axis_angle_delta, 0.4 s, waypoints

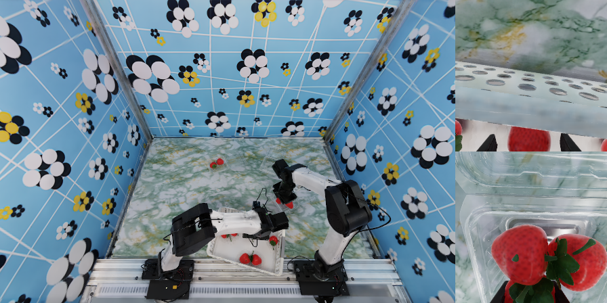R 296 -195 34, -2 -1 -100, -88 -47 2, 35. L 141 -46 41, 21 1 -98, -6 -100 -3, 55. Camera -108 68 900, 64 0 -77, 1 -100 0

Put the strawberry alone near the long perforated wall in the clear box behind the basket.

right position: 0.1 0.1 -0.5; rotation: 0.17 -0.56 -0.81 1.8; gripper: 4.5
left position: -0.1 -0.1 -1.9; rotation: -0.10 0.96 -0.26 1.7; gripper: 2.9
